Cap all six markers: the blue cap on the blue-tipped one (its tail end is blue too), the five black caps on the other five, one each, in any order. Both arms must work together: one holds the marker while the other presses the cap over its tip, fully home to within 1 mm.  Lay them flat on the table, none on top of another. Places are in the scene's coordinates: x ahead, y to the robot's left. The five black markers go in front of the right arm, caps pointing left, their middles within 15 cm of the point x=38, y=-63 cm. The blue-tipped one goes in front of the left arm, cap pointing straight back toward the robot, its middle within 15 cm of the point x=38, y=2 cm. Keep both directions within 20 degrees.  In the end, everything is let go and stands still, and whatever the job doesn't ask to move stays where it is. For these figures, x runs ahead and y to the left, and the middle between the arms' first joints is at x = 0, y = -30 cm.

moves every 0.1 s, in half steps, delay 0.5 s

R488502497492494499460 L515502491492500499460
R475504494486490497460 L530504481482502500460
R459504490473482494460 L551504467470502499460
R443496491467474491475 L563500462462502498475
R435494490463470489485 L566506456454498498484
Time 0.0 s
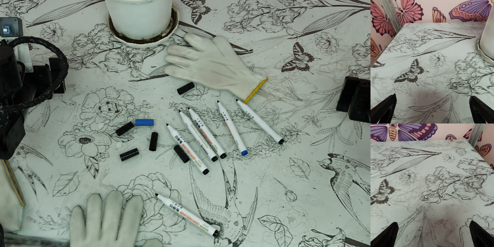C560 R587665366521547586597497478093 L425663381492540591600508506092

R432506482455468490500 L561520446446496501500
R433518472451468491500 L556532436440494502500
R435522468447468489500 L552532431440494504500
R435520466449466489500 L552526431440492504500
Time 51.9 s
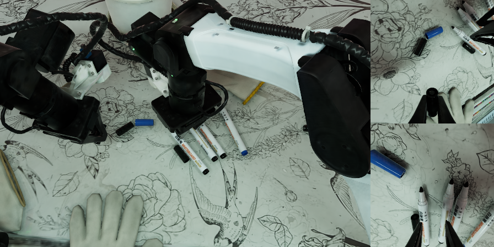C560 R499675346500600498583501556029 L463662337542591508585464461013

L502502496
hold
hold
hold
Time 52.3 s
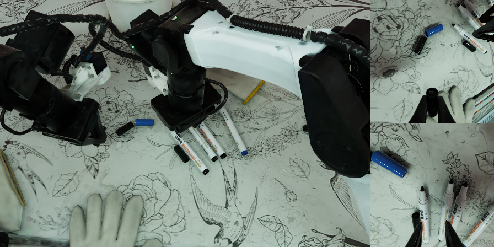C560 R499674346500600498582501557029 L462663336541591506585464461013

R506500501500504500500
R512500503502506500500
R518500502502510500500
R518500502500510500500
R522498502502512500500
R523492506502514502500
R527492506502516502500
R521486508504514504500
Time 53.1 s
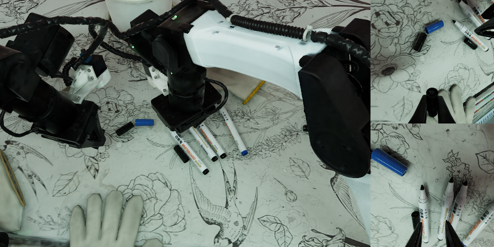C560 R499674346501600498582500557029 L462663335541591506585464461013

R513482509507510505500
R507480509507508505500
R505478510507508505500
R507480509507508505500
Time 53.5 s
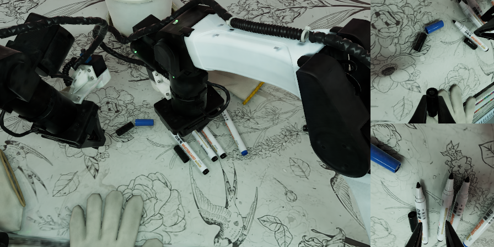C560 R501676345503600496583500555029 L462663335541591506585464461013

R507480509507506505500
R507482507507506505500
R503488506504504504500
hold
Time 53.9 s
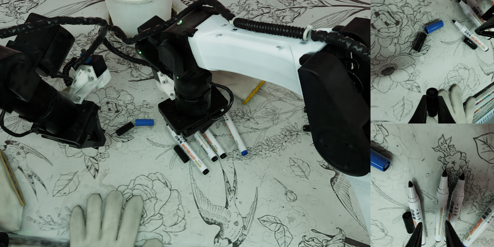C560 R502676345503600496584500554029 L462663335541591506585464461013

R500504500
R502506500
R502506498
R502504498
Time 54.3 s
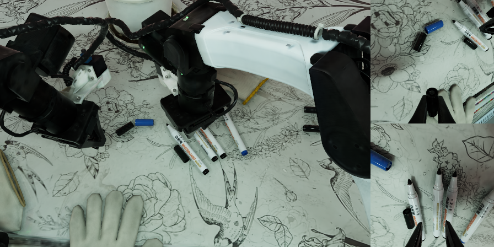C560 R503673346500600499586501551029 L462663335541591506585464461013

hold
hold
hold
R502502502
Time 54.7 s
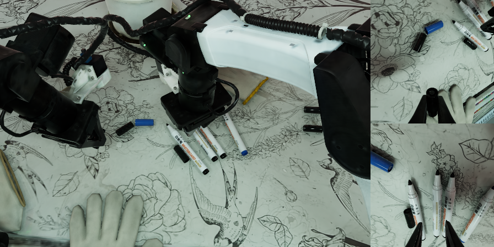C560 R503673346500600499586501551029 L462663335541591506585464460013

R504502504498502498500
R504502504
R504502504
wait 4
R498506500
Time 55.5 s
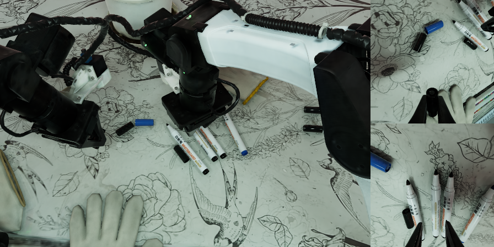C560 R503673347500600499586501550029 L462663335541591506585464461013

R500508500
R500508498
hold
hold
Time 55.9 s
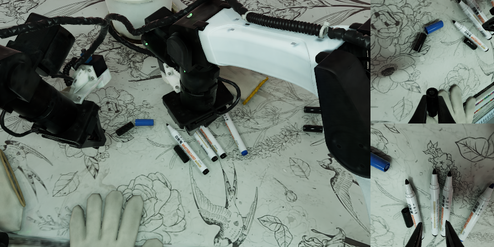C560 R503673347500600499586501550029 L462663335541591506585464461013

hold
hold
R495506490502500500489
R492512481502500500489
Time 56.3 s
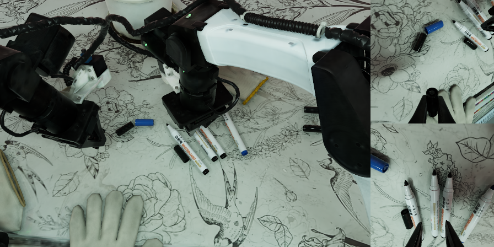C560 R504674347501600498587500550029 L462663335541591506585464461013

R494516482502500500494
R496518484
R493514491
R493514493
R493514493
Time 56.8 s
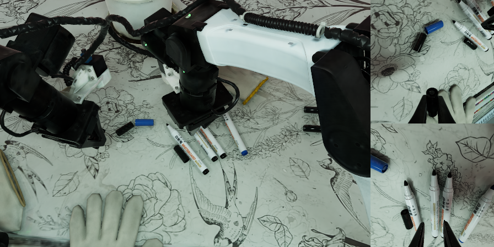C560 R504674347501600498587500549018 L462663335541591506585464461013

R495516490
R495516492
R495520490
R497522490
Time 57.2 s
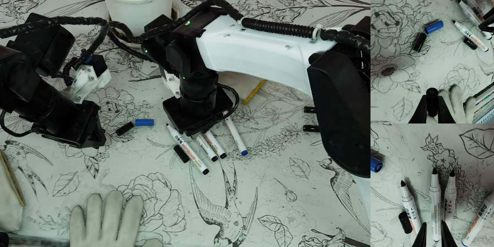C560 R504676346501600498587500548018 L462663335541591506585464461013

R497524490
R497528488
R499530488
R501532486
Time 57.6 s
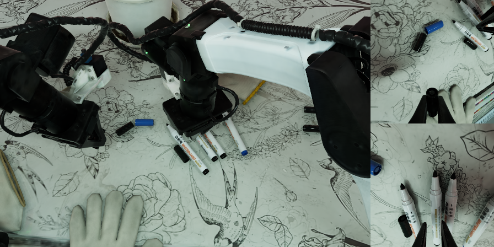C560 R503677346500600499588500548018 L462663335541591506585464461013

R500534484
R499530486
R497526488
R497522488
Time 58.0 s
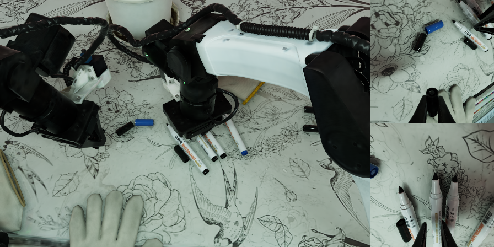C560 R503679346500600499588500548018 L462663335541591506585464461013

R499522486
R499520486498496500495 L511498505499492494490
R499518486498496500495 L523498510499486488490
R499514488498496500485 L542498518496474480490
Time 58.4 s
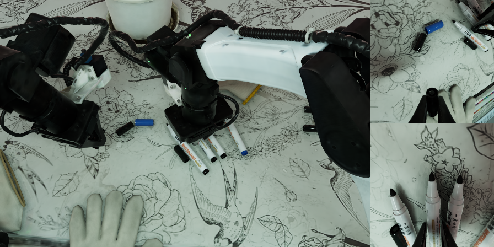C560 R504681345501600499588500548018 L462663335541591506585464461013

R499512490500496498487 L556500523495466472490
R497498490500496500489 L565504524493458469490
R495486490500496500489 L567506526491454467490
R493460489498494502489 L569504530493452465490
R491436487497492506490 L570500536492450463490
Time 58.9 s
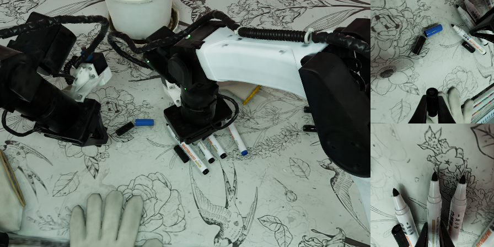C560 R504681345500600499587500548013 L465663337544590508585462464013

R500420484490486517490 L568498536494450462490
R514412481483480528490 L566496540494448462490
R536418475477476536490 L564496544496448462490
R552428475476474542490 L563494546497446464490
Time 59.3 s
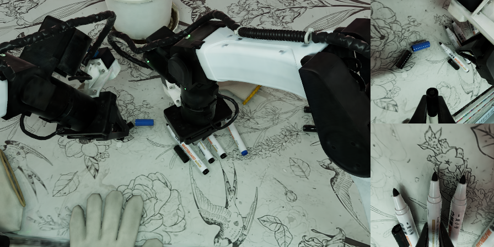C560 R504681345501600498587500548012 L475663340553583515584450482013

R561450466474472543490 L563492548499446464490
R560466456470468543490 L561490550501446464490
R550472455472466545490 L557490549501446464490
R542472458476468542490 L549488548501448466490
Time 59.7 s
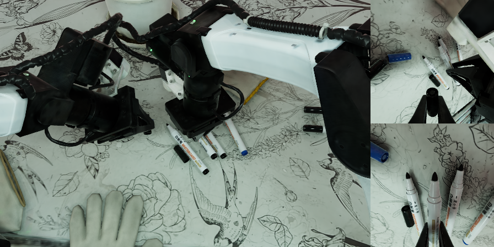C560 R506672344494599492585510552012 L485664343562575525577436502013

R526470461483472538490 L536486541501456470490
R511468465489476531490 L526486538502460474490
R501470468492482525490 L522486536504466478490
R499472470494486521490 L519490530502470482490
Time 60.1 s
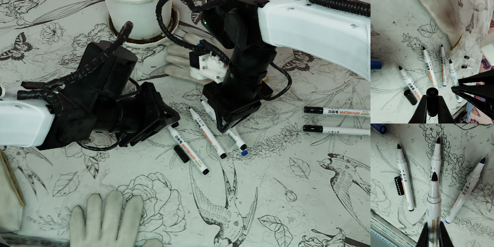C560 R518668343478595477577531556012 L496665348565566536564426519013

R502474474496490518490 L517488529504474484490
R502476476496492516490 L515484527504476484490
R500476478495494515490 L510480525507482487490
R496476478497494512490 L512480525507484487490
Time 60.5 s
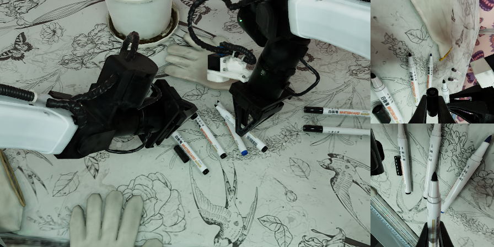C560 R523667341470590468568543559012 L503664351565560546552420530013

R494476480497496510490 L514482525505484487490
R494478480499496510490 L516486523505482487490
R494478482499496510490 L510486519505486489490
R495480484499498508490 L504486518505488493490
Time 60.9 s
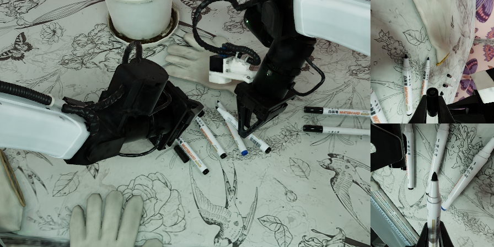C560 R524667340468588466564547561012 L505665353564557552545418536013

R495486488499498506490 L500486516505492493490
R493494491 L502486516506494495490
R497500494 L501488514506494495490
L501488512506496495490
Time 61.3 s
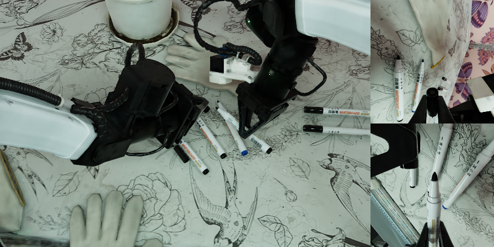C560 R524666339467588465563548561012 L507665354563555555540416538013

L499492510504496498490
L499494506
L498498504
hold
